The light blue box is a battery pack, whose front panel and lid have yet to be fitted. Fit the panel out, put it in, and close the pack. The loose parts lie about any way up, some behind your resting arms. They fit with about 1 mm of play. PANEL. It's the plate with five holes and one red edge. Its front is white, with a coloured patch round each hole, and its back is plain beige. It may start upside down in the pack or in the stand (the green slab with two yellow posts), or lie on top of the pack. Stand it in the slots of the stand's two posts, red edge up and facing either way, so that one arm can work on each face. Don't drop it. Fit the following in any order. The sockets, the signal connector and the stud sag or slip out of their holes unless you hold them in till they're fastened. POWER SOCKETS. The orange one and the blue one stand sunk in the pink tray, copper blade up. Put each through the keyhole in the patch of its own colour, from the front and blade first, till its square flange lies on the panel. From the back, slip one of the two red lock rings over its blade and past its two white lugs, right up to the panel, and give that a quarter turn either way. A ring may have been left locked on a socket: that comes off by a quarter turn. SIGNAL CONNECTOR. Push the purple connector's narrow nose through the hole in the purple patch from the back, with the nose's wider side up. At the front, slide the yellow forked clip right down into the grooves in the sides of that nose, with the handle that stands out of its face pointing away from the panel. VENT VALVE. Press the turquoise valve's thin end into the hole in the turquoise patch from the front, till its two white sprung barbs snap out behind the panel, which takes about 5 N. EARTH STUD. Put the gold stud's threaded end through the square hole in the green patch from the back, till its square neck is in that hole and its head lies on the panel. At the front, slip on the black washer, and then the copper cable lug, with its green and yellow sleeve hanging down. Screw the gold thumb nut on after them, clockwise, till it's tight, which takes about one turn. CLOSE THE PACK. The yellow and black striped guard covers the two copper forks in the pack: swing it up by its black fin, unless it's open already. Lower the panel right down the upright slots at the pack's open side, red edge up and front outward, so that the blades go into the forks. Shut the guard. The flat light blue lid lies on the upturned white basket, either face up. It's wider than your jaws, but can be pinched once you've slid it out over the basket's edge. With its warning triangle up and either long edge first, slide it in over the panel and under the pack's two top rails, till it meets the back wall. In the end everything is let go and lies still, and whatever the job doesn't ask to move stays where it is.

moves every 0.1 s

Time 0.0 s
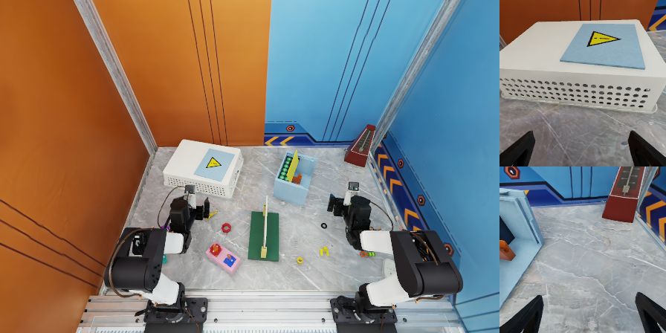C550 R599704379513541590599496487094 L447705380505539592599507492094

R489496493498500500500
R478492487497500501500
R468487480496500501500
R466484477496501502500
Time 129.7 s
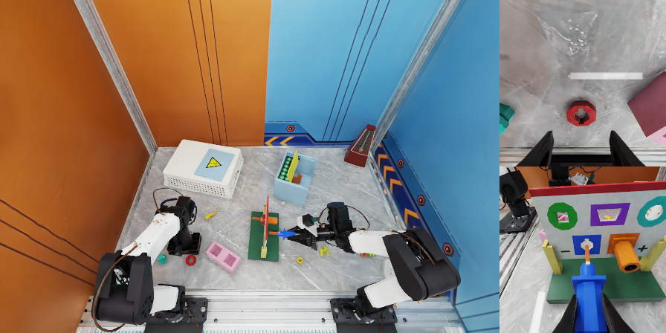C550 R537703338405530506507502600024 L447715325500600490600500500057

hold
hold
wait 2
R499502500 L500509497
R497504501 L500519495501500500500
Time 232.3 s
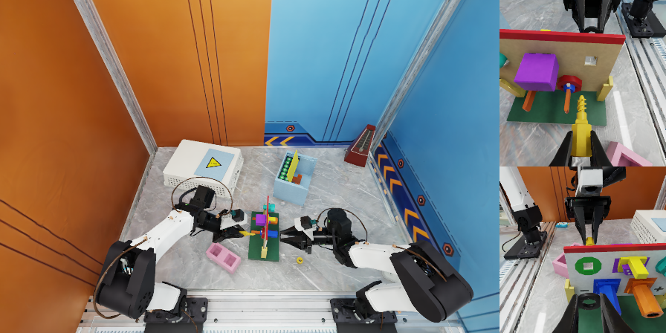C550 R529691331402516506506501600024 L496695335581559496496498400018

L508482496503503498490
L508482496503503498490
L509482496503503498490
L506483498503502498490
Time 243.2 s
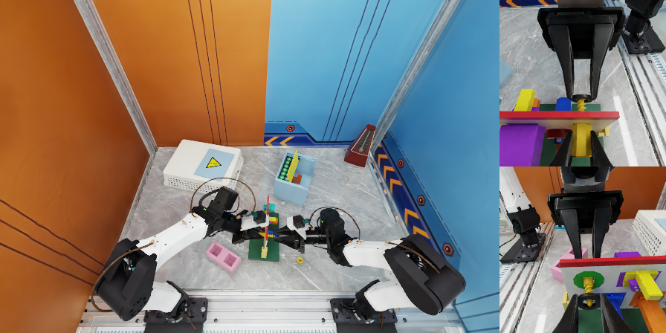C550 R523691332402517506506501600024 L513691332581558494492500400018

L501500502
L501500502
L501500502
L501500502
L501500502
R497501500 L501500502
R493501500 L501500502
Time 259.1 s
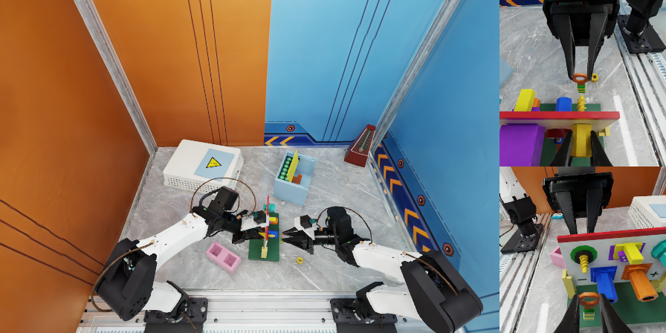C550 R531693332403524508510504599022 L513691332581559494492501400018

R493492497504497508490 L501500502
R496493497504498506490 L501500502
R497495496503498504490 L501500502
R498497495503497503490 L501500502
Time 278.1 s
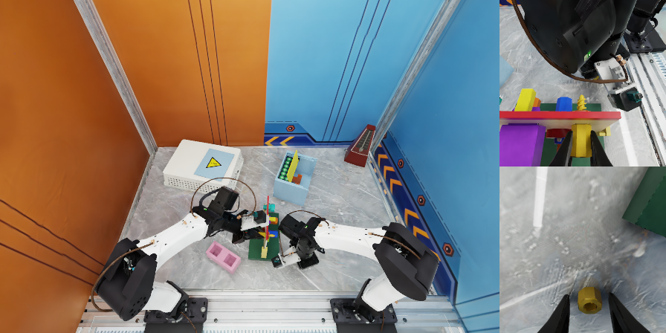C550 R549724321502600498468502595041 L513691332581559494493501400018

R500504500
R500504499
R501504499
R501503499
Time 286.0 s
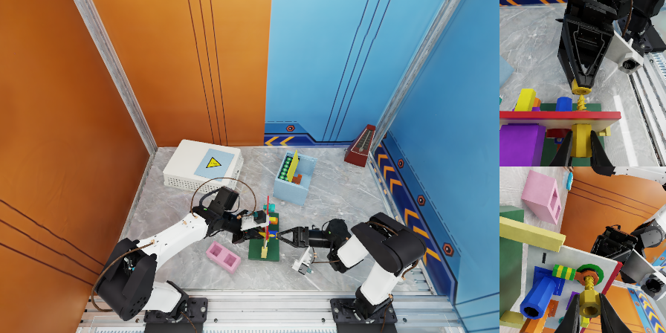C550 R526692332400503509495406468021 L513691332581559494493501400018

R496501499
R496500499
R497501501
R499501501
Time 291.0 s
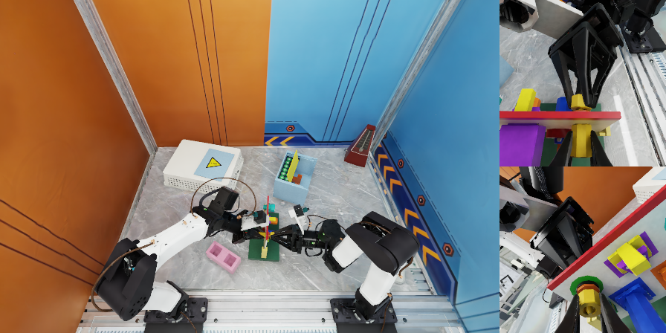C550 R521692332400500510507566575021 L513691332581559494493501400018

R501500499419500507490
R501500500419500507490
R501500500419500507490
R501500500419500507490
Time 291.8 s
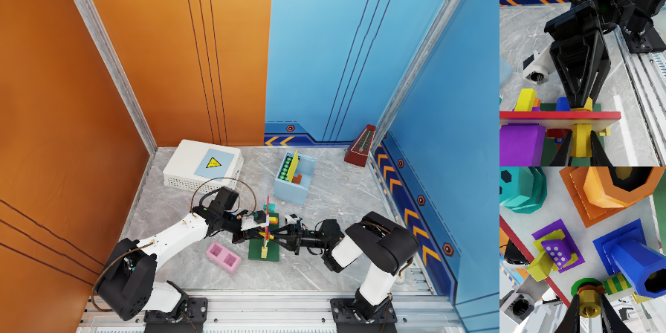C550 R520692332401500511496591458021 L513691332581559494493501400018

R502501500496500500490
R502501500
R502501500
hold
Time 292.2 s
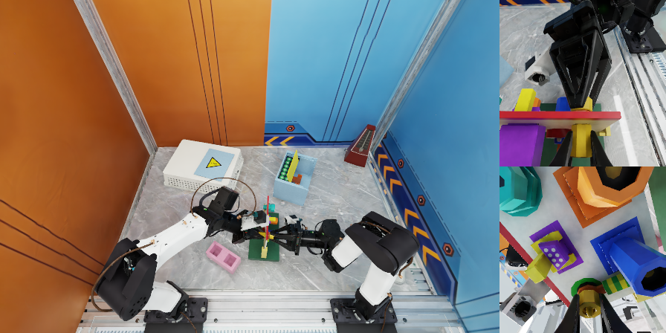C550 R520692332401500511496589456021 L513691332581559494493501400018

R501501498
R501501498
R501501498
R501501498
R501501498
R500500499
R499500499
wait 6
R499500500500500500521
R500500500500500500521
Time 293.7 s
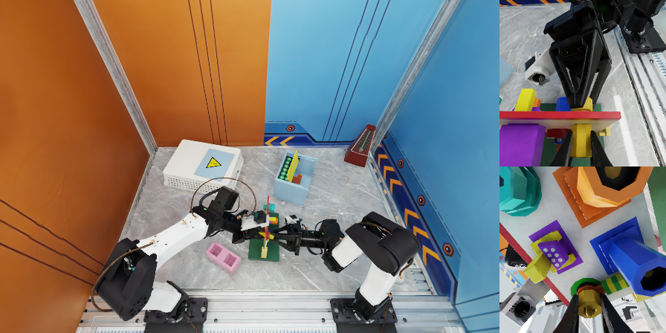C550 R520692332401501510497589455032 L513691332581559494493501400018

R500499501500500500518
R500496503502501502500
R499494503503502502500
R499493503504502502500
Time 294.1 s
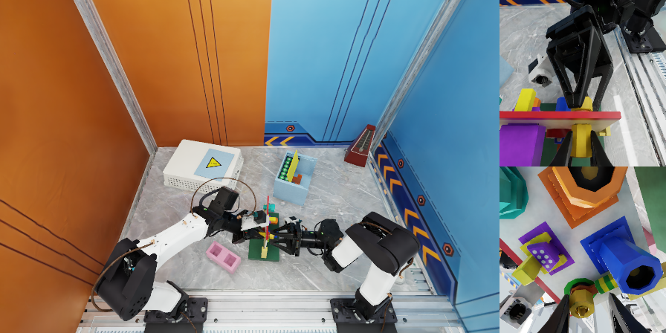C550 R520693332400503509498588453041 L513691332581559494493501400018

R500494503526501500500
R500494503548501498500
R500495503566501497500
R500495503575501496500
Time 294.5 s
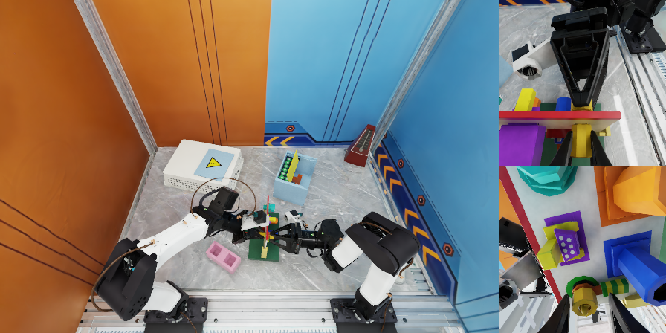C550 R520692332400501509500600492041 L513691332581559494493501400018

R500496503579501495500
R500498502580501494500
R499499502581501494500
R500500502582501494500
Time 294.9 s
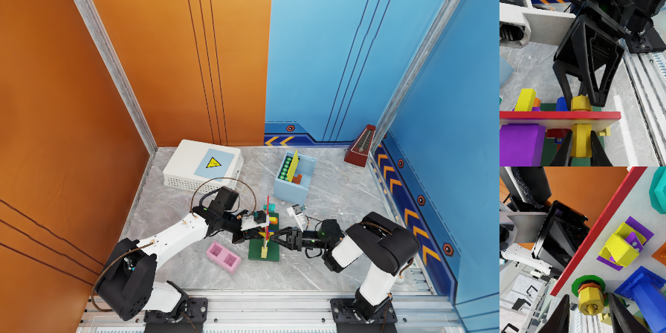C550 R520692332400500508505577563041 L513691332581559494493501400018

R500499503582501494500
R500500503582501493500
R499501502582501493500
R499501502581501493500
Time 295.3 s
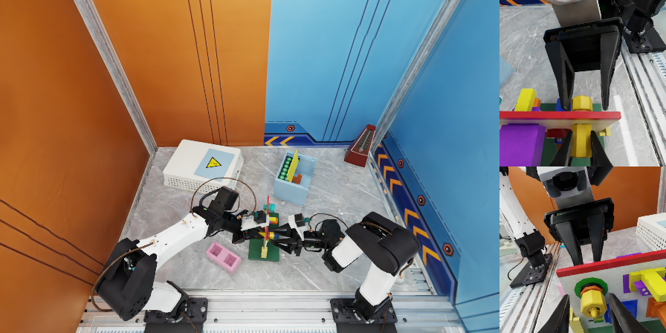C550 R520691331400500507507518598041 L513691332581559494493501400018

R499501502558501495500
R499501502536501497500
R499501502518501498500
R500502503508501499500
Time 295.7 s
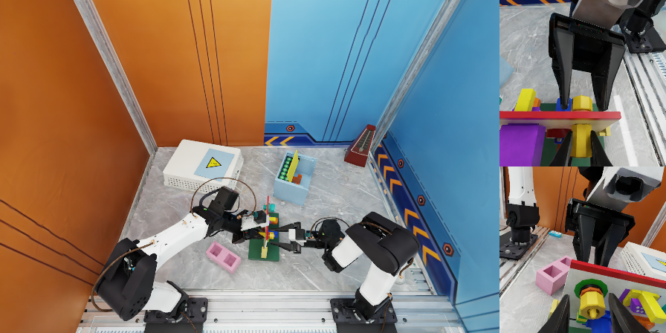C550 R520691331400500507506469595041 L513691332581559494493501400018

R500502503503501499500
R500502503
R499502502499501500460
R499502502498501500460
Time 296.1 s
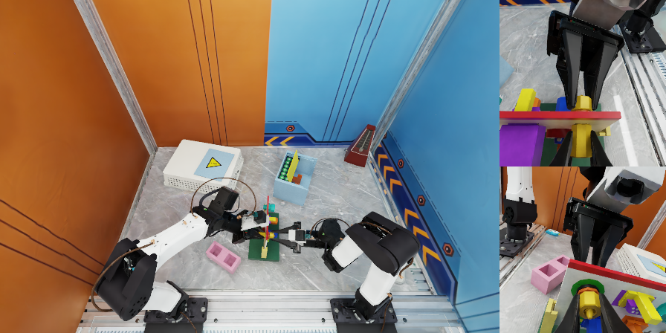C550 R520691332400500508508466594022 L513691332581559494493501400018

R499502500498500500479
R500502500498500500479
R500502501498500500479
R500502501478500501490
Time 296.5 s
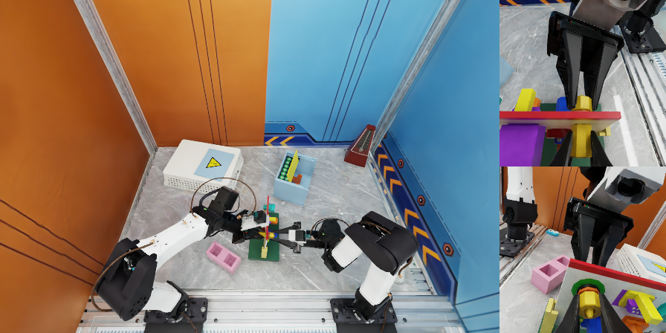C550 R520691332400500508508467594022 L513691332581559494493501400018

R500502500458500503490
R500502500442500504490
R500502500434500505490
R500502500430500505490
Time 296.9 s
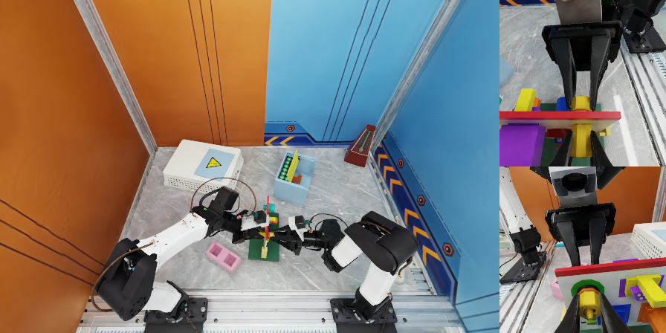C550 R520691332400499509508516598022 L513691332581559494493501400018

R500502499428499505490
R501502499428499505490
R501502498427499506490
R501502498426499506490
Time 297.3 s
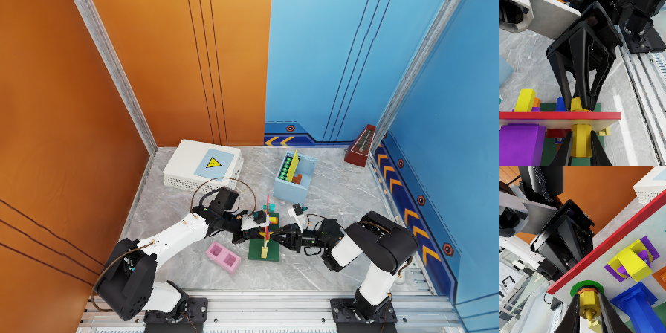C550 R520691333400499509506573568022 L513691332581559494492501400018

R501501497425499506490
R501501497443500504490
R501500497460500503490
R502501497472500502490
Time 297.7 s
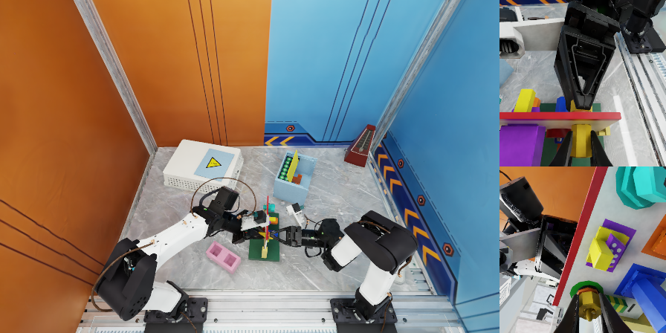C550 R520691333400499510503594534022 L513691332581559494493500400018

R502500497479500501490
R502500497482500501490
R502500497484500501490
R502501497485500501490
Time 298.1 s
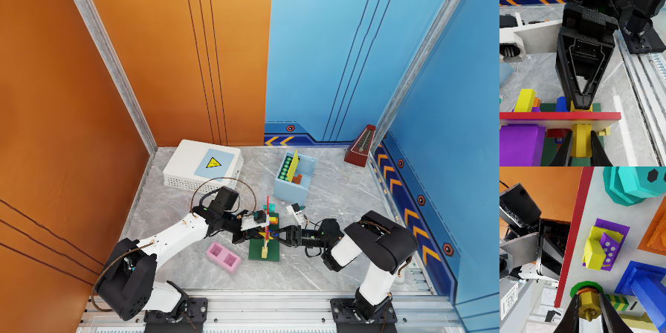C550 R520691333401499510502596528023 L513691332581559494493500400018

R502501497488500501490
R501501497490500500490
R501501497493499500490
R501501498495499500490
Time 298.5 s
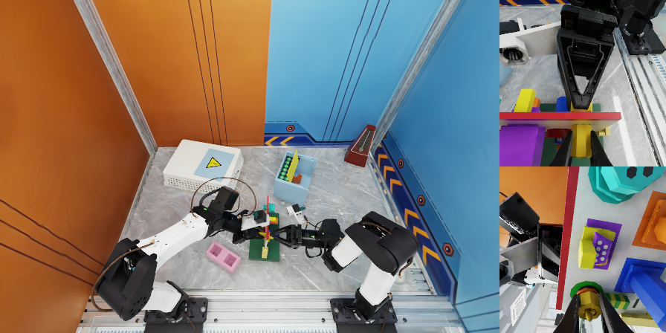C550 R520691333401499511502598519023 L514691332581559494493500400018

R501501498
R500501497
R500501497
R500501497
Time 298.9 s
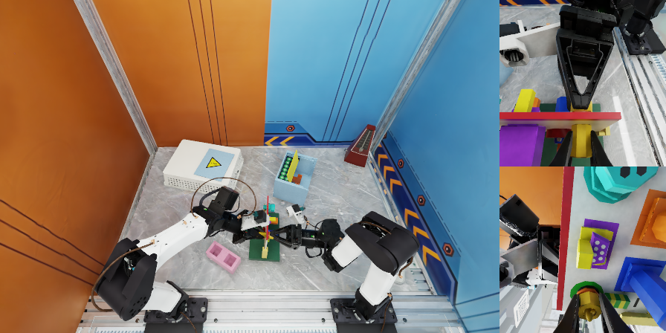C550 R520691333401500512501599517023 L514691332581559494493500400018

R500501497501499499518 L500500501502501500514
R500501497501498499518 L500500501501501500514
R500500497502499500516 L500500501501501500512
R498494504509501501500 L498498500
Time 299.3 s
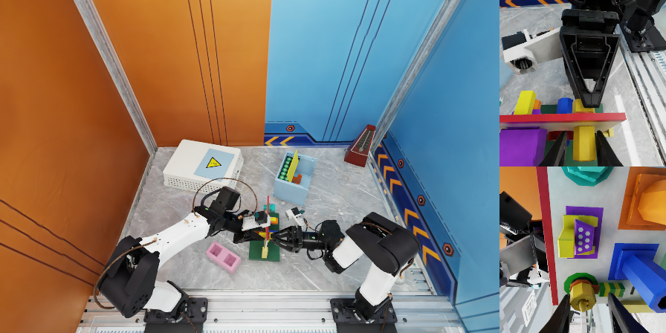C550 R521693331400502509503600508040 L514692333581559494491502400031

R498493506510502502500 L498496499
R499493507510502502500 L498497498
R499493506510502502500 L498497498
R498495505508501501500 L499497498
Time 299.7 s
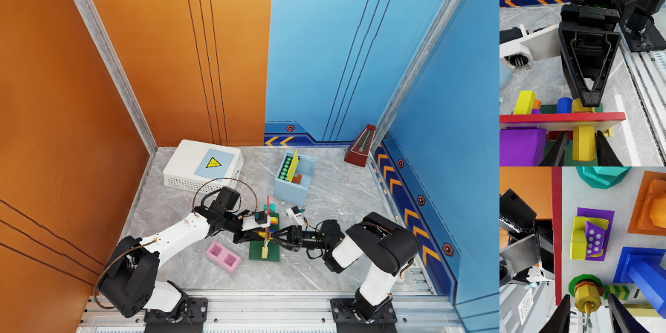C550 R521692331400500509502599514040 L514692333581559494491502400031

R499497503505501500500 L490495499
R500500503 L482493500
R508500501 L476491501
R516499500 L475490499
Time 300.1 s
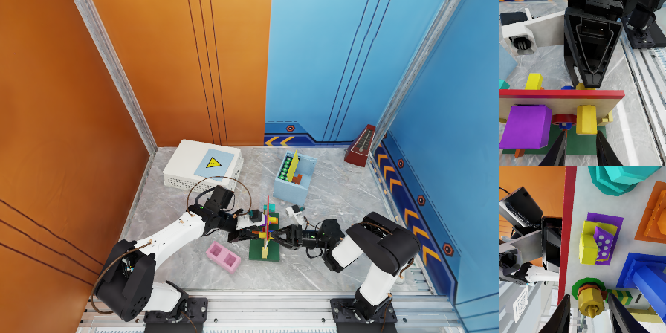C550 R521691333401500510502598518040 L508691334580560496494501400031

R523498497 L484492496500503498500
R526498493 L492493495500503497500
R520499491499499496500 L492492498499498499500
R513500491499499493500 L487491503498493500500
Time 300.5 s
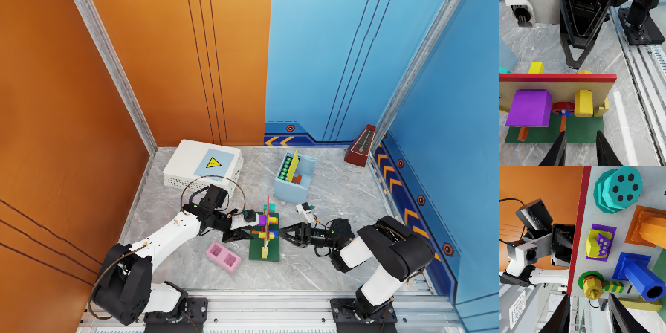C550 R528689334401499514502598520040 L505691333580560495493501400031

R508501492499501489500 L478491508497485503500
R508507494496503486500 L472494511495480505500
R508514498494506482500 L467497513493476508500
R508517502493508480500 L465501513491474509500
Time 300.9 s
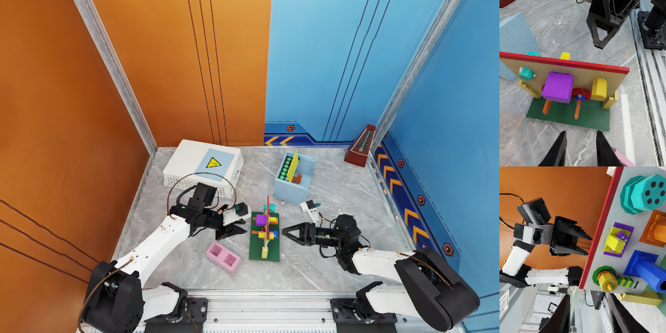C550 R530683332401505516510595529040 L498686337578561508509501400031

R509517504493511477500 L464504512490473510500
R510519504494512475500 L464503512490473510500
R509519503494513473483 L463502513491472509500
R508519502495513472483 L463500515491472509500
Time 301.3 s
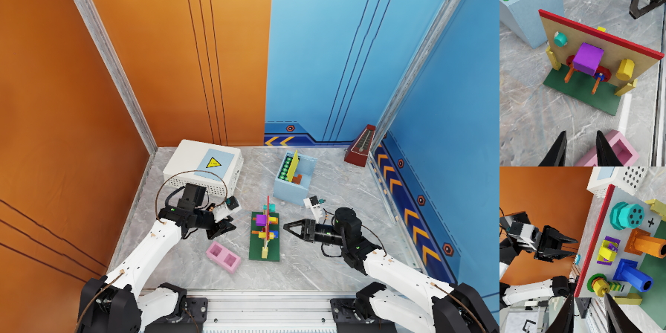C550 R532681335408524530533590530028 L487686341568570523537495407031

R508518502495514471491 L463497516492472509500
R509516503497515471500 L463495517493472509500
R508513504498516471500 L463495516493472509500
R508511505499517471500 L462496515493472509500
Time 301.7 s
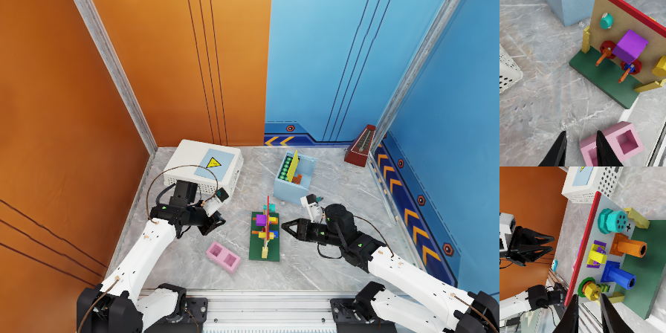C550 R531681336418542539554580527024 L478685345556576533557494418031

R507509507500517472500 L462496515494472509500
R507509509501518471500 L461496515494471509500
R507510510501518471500 L461496515494471509500
R506507509502519471500 L460495515494471509500
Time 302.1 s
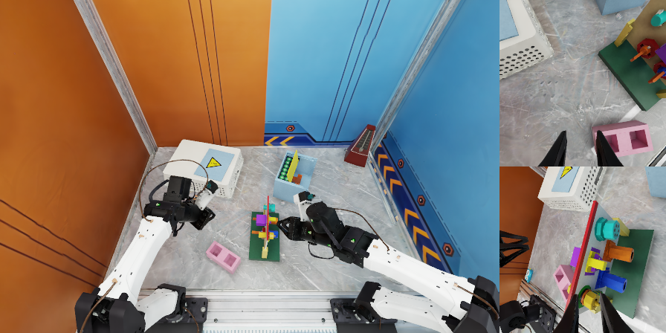C550 R527679338438560551577560523024 L467683350538583542578496437031

R505504510503519472500 L463497514494473509500
R505503510504520473500 L467500512494476508500
R504502510504520473500 L476502508495483506500
R504501509504521473500 L484502505497488504500
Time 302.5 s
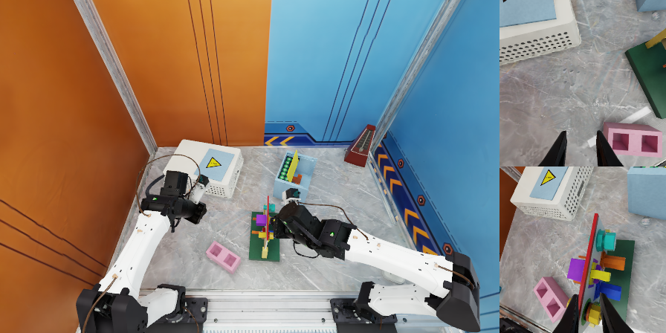C550 R522677340461569562591538516024 L460682353524587544588499453031

R508503506503517480500 L490501503498493502500
R511503505503515482500 L493500503499495502500
R513503504502514483500 L494500504499496501500
R505500504502513484500 L494499504500496501500
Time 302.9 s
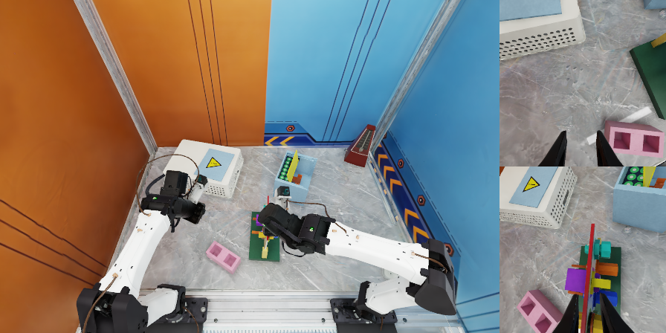C550 R519676343479571568597522507024 L459683353522588543590499456031

R504501502502511486500 L495499504500497501500
R508503500502510486500 L497500502
R509503500502509487500 L499500502
R507501500502509488500
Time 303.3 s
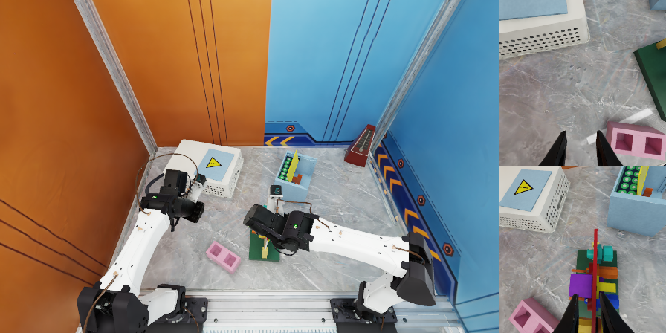C550 R516675343489570570599513502024 L458683354520588543591500458031

R506501500501509488500
R508502500501508490500
R511503499501506492500
R514504498500505493500
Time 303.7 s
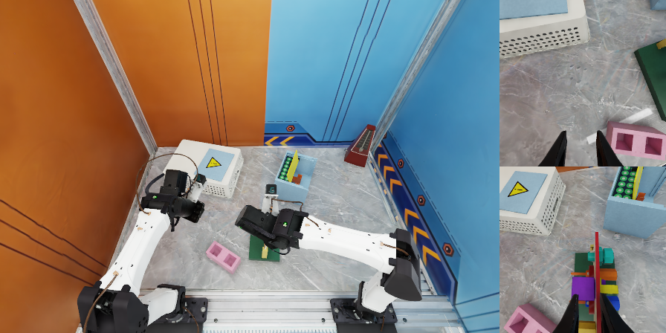C550 R515675344495570571600508498024 L457683354520588543591500458031

R512504497500504494500
R511503497500504495500
R510503498500504495500
R507503498500503496500
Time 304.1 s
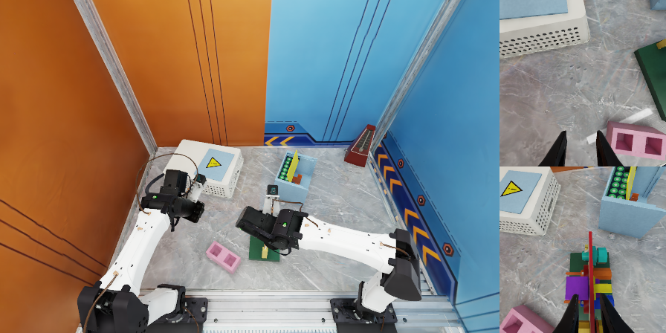C550 R517675344499570572600505496024 L457683354520588543591500458031

R505502499500502497500
R503502499
hold
hold
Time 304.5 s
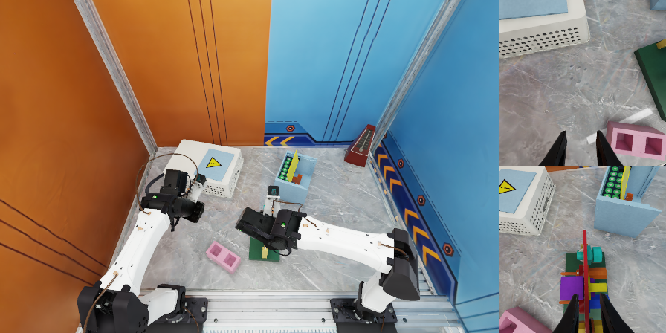C550 R518675343502570572600503495024 L457683354520588543591500458031

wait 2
R498504504501500502500
R497508508501501503500
R497512512501501503500
R499516514
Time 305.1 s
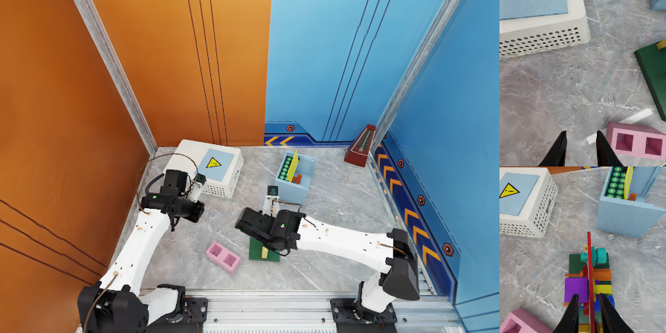C550 R517676344500569572600506495024 L458683354520588543591500458031

R500517514
R501516514
R500515512
R500514511
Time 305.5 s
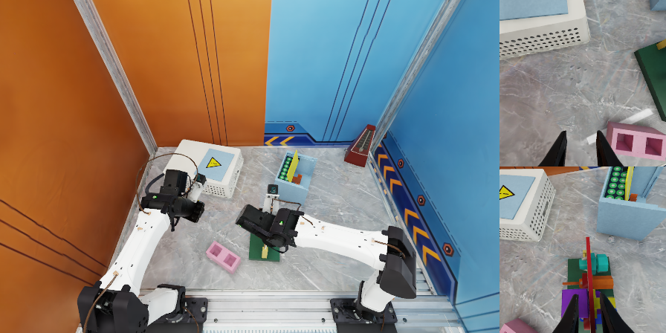C550 R517679348501568573600506493024 L458683354520588544591500458031

R499515511
R499515510
R499514507
R499514506
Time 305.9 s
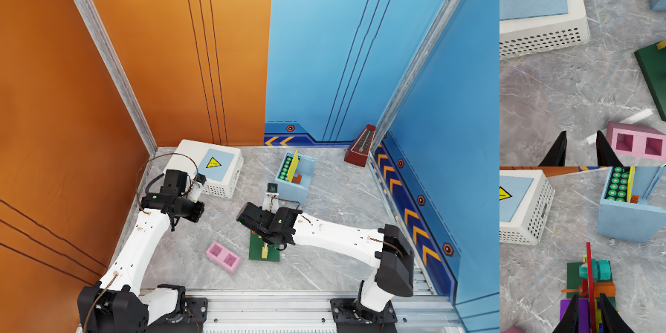C550 R517681351501568574600506492024 L458683354520588544591500458031

R499514506498498500500
R500515507497498500500
R500515507497498500500
R499513505497498500500
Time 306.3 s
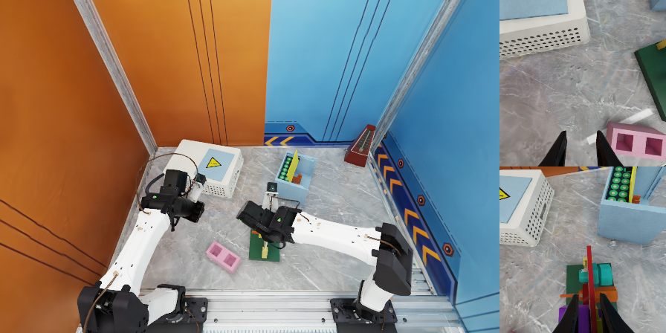C550 R517683353502568574600506492023 L458683354520588544591500458031

R499511502497498500500
R499510500497498500500
R500509500498498500500
R500509500498498500500
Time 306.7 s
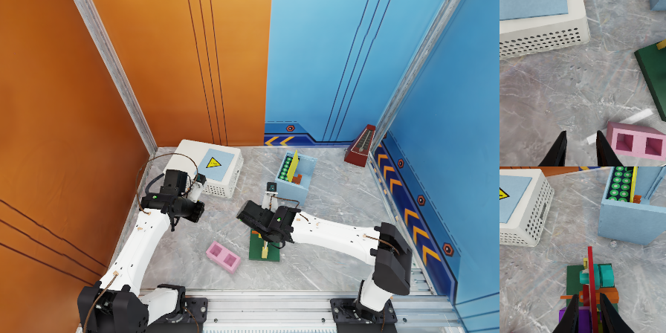C550 R517683353502568574600506492023 L458683354520588544591500458031

R500509500498498500500
R500507500498498500476
R499503501498499501476
R499501500499499501493
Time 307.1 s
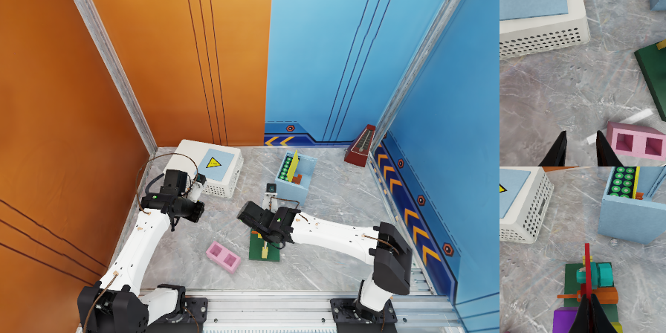C550 R518685353501569573600505494005 L458683354520588544591500458031

R499501500499500501495
R499501500499500501495
R499501500499500501495
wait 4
R499499500
R499498500498500502495
R499495500
R499492500
R499489500
R498487500
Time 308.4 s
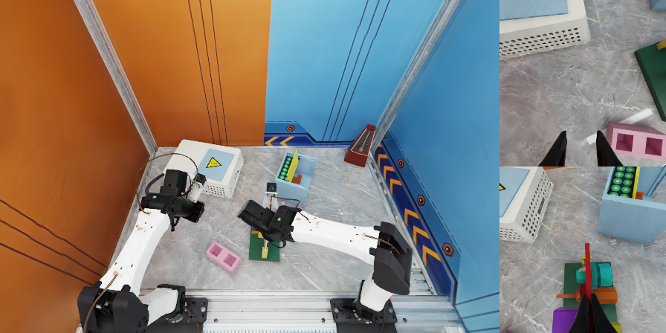C550 R518685353501570572600504494005 L458683354520588544591500458031

R498484500
R497480499
R497477499
R497474499
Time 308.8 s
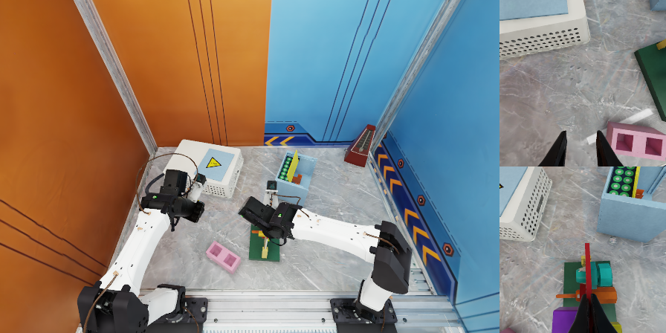C550 R518684354501572570600504494005 L458683354520588544591500458031

R498468500
R498464500503500501495
R499460500504501501495
R499458500504501502495
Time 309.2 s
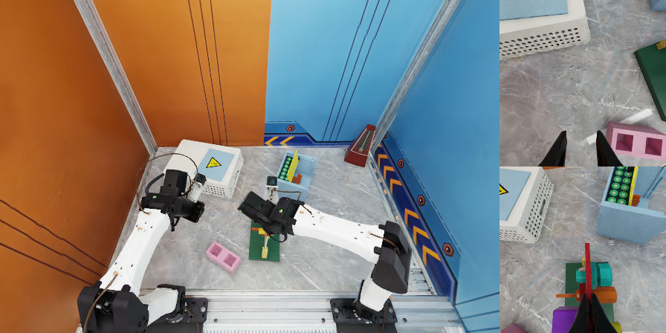C550 R518678354501573569600504494005 L458683354520588544591500458031

R499457500504501502495
R499456500505501502495
R500464501505501501495
R502474500505501500495
